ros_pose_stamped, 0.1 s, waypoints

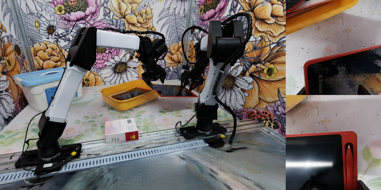R 235 -337 117, 32 26 -91, 6 -97 -25, 59. L 236 -165 150, 31 -38 -87, 9 -90 43, 61. Camera -489 86 411, 90 -22 -39, -23 -97 0
right_pose: {position: {x: 0.2350, y: -0.3373, z: 0.1167}, orientation: {x: -0.978, y: -0.010, z: -0.165, w: 0.129}}
right_gripper: {position: 0.0591}
left_pose: {position: {x: 0.2356, y: -0.1648, z: 0.1495}, orientation: {x: 0.964, y: 0.078, z: 0.143, w: 0.210}}
left_gripper: {position: 0.0605}

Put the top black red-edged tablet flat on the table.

right_pose: {position: {x: 0.1791, y: -0.3492, z: 0.0979}, orientation: {x: -0.969, y: -0.008, z: -0.173, w: 0.175}}
right_gripper: {position: 0.0588}
left_pose: {position: {x: 0.1996, y: -0.2356, z: 0.1295}, orientation: {x: 0.951, y: 0.051, z: 0.137, w: 0.273}}
left_gripper: {position: 0.0601}
